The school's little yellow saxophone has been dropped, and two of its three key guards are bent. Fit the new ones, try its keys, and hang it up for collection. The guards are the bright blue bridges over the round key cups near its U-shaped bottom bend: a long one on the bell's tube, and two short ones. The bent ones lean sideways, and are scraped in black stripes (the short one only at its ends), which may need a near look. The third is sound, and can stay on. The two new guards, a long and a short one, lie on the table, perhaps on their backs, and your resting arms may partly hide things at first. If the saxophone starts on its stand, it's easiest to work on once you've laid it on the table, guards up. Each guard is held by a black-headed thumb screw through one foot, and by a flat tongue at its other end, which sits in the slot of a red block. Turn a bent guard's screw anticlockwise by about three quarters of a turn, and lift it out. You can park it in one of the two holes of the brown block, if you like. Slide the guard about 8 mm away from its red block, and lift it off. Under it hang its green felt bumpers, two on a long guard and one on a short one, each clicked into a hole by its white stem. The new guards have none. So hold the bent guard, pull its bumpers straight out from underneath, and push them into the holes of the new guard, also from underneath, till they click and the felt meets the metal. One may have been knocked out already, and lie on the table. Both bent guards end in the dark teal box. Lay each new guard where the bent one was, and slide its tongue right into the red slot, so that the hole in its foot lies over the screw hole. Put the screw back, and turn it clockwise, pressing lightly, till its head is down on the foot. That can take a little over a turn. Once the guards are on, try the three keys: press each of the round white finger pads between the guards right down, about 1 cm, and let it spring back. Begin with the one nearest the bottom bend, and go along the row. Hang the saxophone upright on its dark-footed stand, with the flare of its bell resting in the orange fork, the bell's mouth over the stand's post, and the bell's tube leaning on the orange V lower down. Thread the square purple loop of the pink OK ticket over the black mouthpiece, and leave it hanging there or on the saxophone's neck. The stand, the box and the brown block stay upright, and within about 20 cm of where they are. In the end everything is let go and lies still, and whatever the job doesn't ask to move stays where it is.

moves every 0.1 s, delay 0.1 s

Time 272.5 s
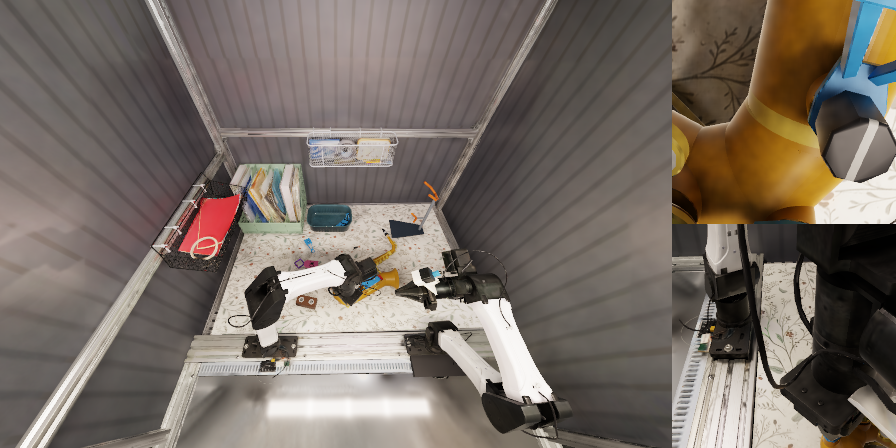C551 R545650305404528500501502600000 L509701319500600501577501436014

L501499498498416499490
L501499498498416499490
L501499498498416499490
L501499499499416499490
L501499499499416499490
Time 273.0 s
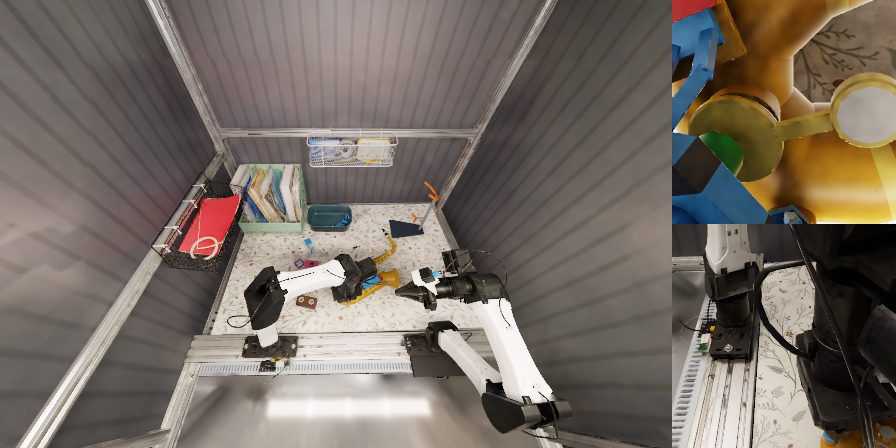C551 R545650305404528500501502600000 L508700319500600501596500528014

L501499499499439499490
L502500499499462500490
L502500499499480500490
L502500499500489500490
L502500499500494500490
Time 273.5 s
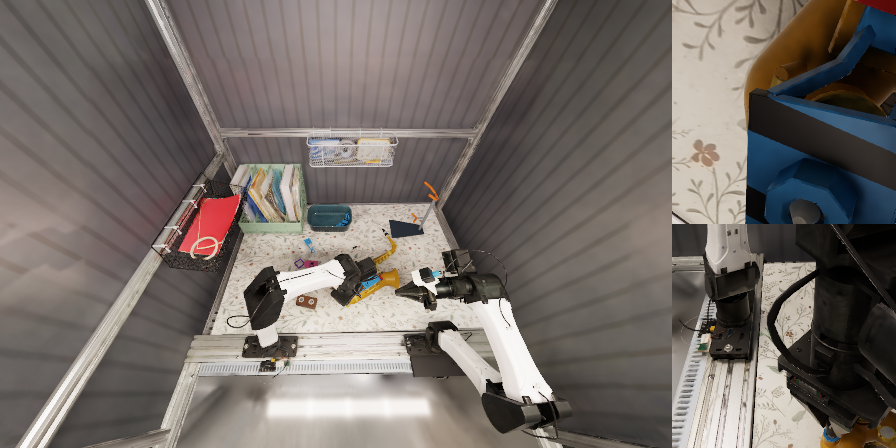C551 R545650305404528500501502600000 L508700318500600501564500577014

L502500499500496500490
L502500499
L502500499
L502499499500498500514
L502498499500499500512
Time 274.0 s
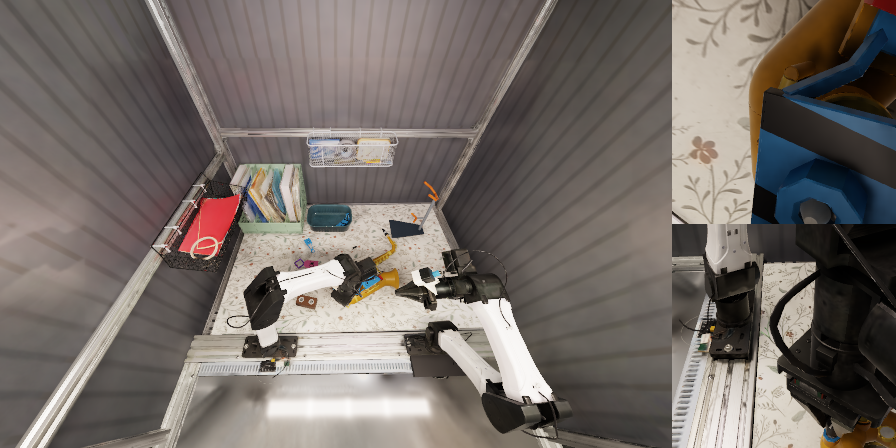C551 R545650305404528500501502600000 L508700318500600501562500579014

L502498499500508500510
L500498499500517501500
L499498499500537501500
L499498499501554501500
L498498499501566502500
